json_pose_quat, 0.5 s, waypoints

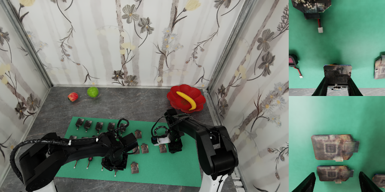R 311 -210 23, 0 -1 -100, 99 13 -1, 70. L 183 69 33, -2 1 -100, -6 -100 -1, 33. Camera -99 -41 874, 67 -1 -74, 3 -100 4
{"right": {"position": [0.311, -0.210, 0.023], "rotation": [0.003, 0.661, 0.750, -0.006], "gripper": 0.070}, "left": {"position": [0.183, 0.069, 0.033], "rotation": [0.007, -0.999, 0.032, 0.008], "gripper": 0.033}}

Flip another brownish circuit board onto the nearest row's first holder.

{"right": {"position": [0.307, -0.211, 0.016], "rotation": [-0.002, 0.665, 0.747, -0.006]}, "left": {"position": [0.181, 0.074, 0.026], "rotation": [0.005, -0.999, 0.034, 0.015], "gripper": 0.022}}
